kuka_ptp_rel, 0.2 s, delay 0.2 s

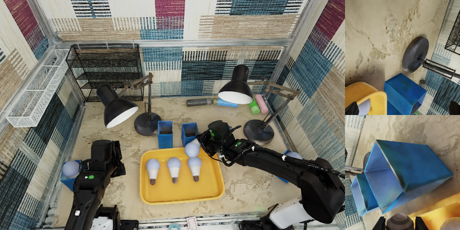R joints 40 83 53 -9 5 81, 334 -51 142, 63 42 -65, -41 -53 -74, 30. L joints -2 38 36 -39 1 -101, 243 294 167, 75 -4 -66, 66 17 73, 90. Camera -163 71 886, 65 0 -76, 1 -100 0

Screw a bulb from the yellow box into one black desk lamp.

R: PTP_REL {A1 -0.85, A2 0.06, A3 -1.58, A4 4.99, A5 -0.79, A6 3.18}
R: GRIP(14.0)
L: PTP_REL {A1 -5.82, A2 1.78, A3 -1.05, A4 5.65, A5 -1.36, A6 -1.05}
L: GRIP(89.9)
